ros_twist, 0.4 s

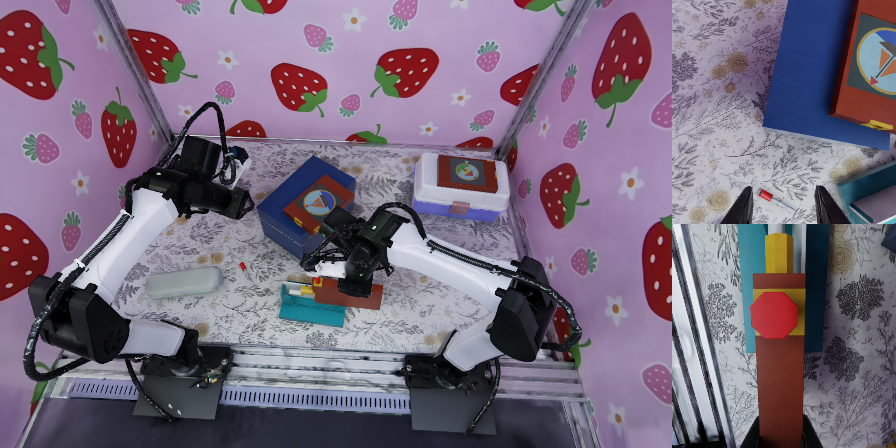R 147 -64 152, 2 19 -98, 99 -10 0, 20. L 313 189 225, 48 -31 -82, -40 -91 10, 37. Camera -194 -42 911, 56 1 -83, 4 -100 1

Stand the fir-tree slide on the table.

right_twist: {linear: {x: 0.003, y: 0.000, z: 0.067}, angular: {x: -0.01, y: 0.01, z: 0.00}}
right_gripper: {position: 0.000}
left_twist: {linear: {x: -0.075, y: 0.092, z: -0.014}, angular: {x: -0.02, y: 0.04, z: 0.25}}
left_gripper: {position: 0.038}
